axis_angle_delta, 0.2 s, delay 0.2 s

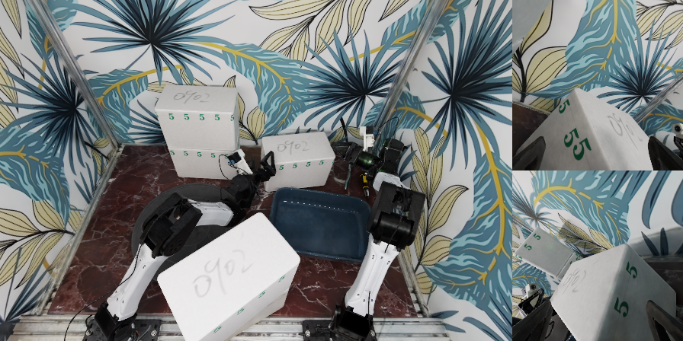R 563 -363 190, 65 75 -10, 46 -50 -73, 94. L 523 -87 177, 93 -34 15, -34 -63 69, 94. Camera -109 -55 877, 63 -1 -78, 0 -100 2

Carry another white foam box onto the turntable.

right position: 1.3 1.6 -3.2; rotation: 0.51 -0.65 -0.56 0.6
left position: 0.5 -2.0 -1.9; rotation: -0.24 -0.93 0.29 6.0
